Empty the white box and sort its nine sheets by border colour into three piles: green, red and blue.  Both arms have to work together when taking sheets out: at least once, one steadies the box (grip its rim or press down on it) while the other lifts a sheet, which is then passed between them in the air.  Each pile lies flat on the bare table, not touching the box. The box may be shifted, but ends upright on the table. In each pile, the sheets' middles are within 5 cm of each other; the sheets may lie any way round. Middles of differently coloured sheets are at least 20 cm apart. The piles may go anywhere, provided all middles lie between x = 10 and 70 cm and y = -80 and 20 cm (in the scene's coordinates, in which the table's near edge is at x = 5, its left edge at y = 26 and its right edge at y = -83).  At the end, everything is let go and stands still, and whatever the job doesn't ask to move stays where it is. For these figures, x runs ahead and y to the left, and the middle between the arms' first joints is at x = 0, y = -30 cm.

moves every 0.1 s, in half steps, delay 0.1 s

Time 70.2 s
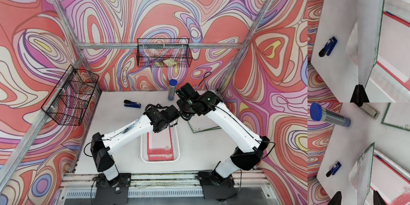C550 R538644360493582557549553431044 L500664350490581558547555431001

L498504499
L498504499
L498504499
L498504499
L498504499
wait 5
R498520514
R496540529
R494554539
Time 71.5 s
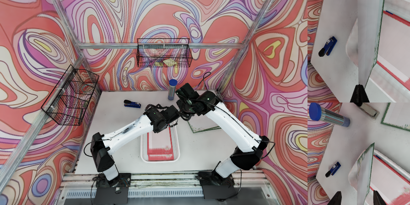C550 R538645361493582557549552430044 L500664350490581558547555431001

R491554546
R489532537503496503489
R487516525504494506489
R487504514502494505461
R492500508502494505467
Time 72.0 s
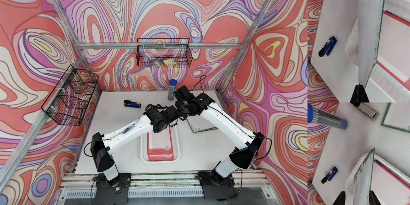C550 R538653366495582556549551429024 L500664350490581558547555431001

R494500504501494503487
R497502503
R497502501
hold
hold
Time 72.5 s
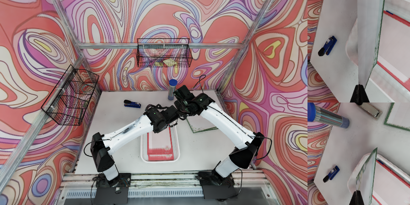C550 R537654367494582557549553430001 L500665350490581558548555432001

hold
L503496499500502500530
L503496499500502500530
L492478477500500500539
R503494499 L482460455499500497521
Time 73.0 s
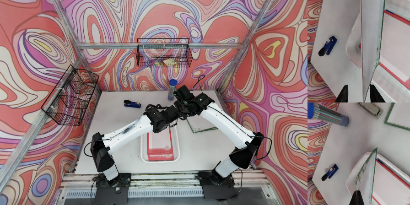C550 R537654367492582556551552431001 L500665350489581558547555431034

R503494499 L481458457501498498511
R519498501499506502500 L481474468497488492500
R533500503495508502500 L483502480492478492500
R557504504492510503500 L487532479485466489507
R568508503488508502500 L489548474479458487507
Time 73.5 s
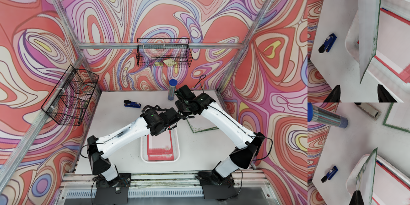C550 R539655368493583556549551429001 L498660343491582557549554431051

R574512499486506503500 L493562471474454485507
R572512498486506503500 L494572469472450484500
R570514499484504502500 L492576468469450485506
R568516498484504502500 L490576467469448485500
R568516498484502502500 L490574467469446485505
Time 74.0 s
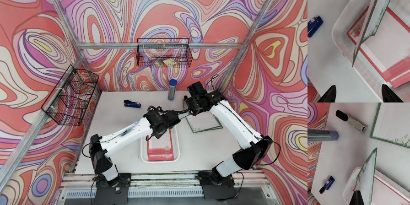C550 R556656370497587550542546422001 L498667339488588545570540441062

R567516496484502502500 L491574466469446485500
R567516496484502502500 L491574466470446483506
R567514496484502502500 L492572466470446483500
R566516498484502502500 L494570467470446483505
R565516499484502502500 L498566469471448481500
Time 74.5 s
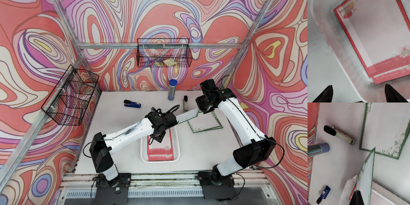C550 R571659371499591542536540416001 L496679334487595528588524459070

R565516501483502504500 L499566467471448481506
R563518505483502504500 L497566466471448481500
R563522509483502504500 L499560467471446481506
R561524509486500503500 L501556468472446479500
R561528510490498504500 L502548470475452481514
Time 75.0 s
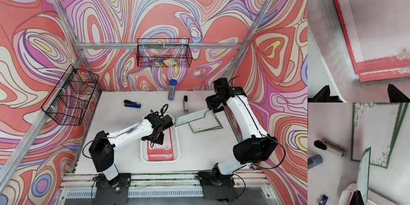C550 R587662372499594534530533410001 L494690329491599510598511483078

R561530510491496505500 L502542470479458483512
R560534512493496506500 L502524479484470487507
R559540514494496508500 L504510486489478491500
R558546516494496508500 L503502493492486494500
R559546519494496508500 L498502490494490498500
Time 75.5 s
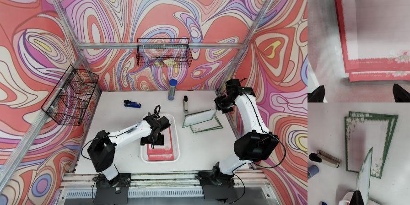C550 R601666372498595531527530409001 L495696326498600501600502500091

R559546519494496508500 L495502491494492500500
R559546519496494509500 L493502491494492500500
R559544519497494507500 L493502491494494500500
R561542519499496508500 L492502492495496502500
R548546525499496508500 L494500493
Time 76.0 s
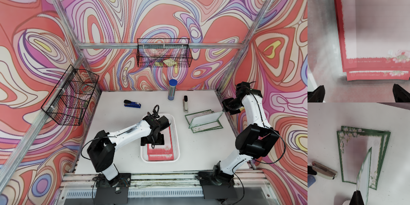C550 R616673374495596528525528407001 L495696326500600500600500504091

R537548531500496506500 L495500496
R516554544502494505500 L496500498
R502558551503496503500
R491558557
R486556553
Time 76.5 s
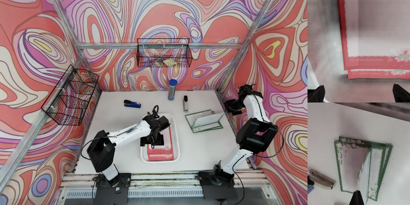C550 R622682378493596528525529408001 L495696325499600498600501505091

R483552549
R487538536
R491530531
R492524529
R492526529
